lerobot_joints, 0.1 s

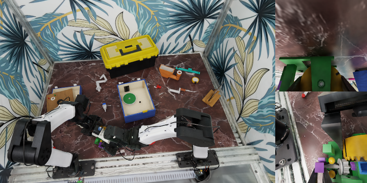R joints 78 105 56 5 -2 17, 91 158 70, 11 72 -69, 90 -37 -24, 11. L joints -11 84 40 -49 30 -77, 175 182 42, -17 -49 -86, 92 -40 4, 60. Camera -139 -7 882, 55 -3 -84, -8 -100 -1
{"right_j1.pos": 78.1, "right_j2.pos": 105.1, "right_j3.pos": 56.4, "right_j4.pos": 5.2, "right_j5.pos": -1.6, "right_j6.pos": 16.7, "right_grip.pos": 11, "left_j1.pos": -11.4, "left_j2.pos": 83.7, "left_j3.pos": 40.0, "left_j4.pos": -49.4, "left_j5.pos": 30.1, "left_j6.pos": -77.0, "left_grip.pos": 63}

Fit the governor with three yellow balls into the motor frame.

{"right_j1.pos": 78.2, "right_j2.pos": 105.1, "right_j3.pos": 56.9, "right_j4.pos": 4.4, "right_j5.pos": -0.5, "right_j6.pos": 15.7, "right_grip.pos": 0, "left_j1.pos": -11.4, "left_j2.pos": 83.7, "left_j3.pos": 40.0, "left_j4.pos": -49.4, "left_j5.pos": 30.1, "left_j6.pos": -77.0, "left_grip.pos": 20}
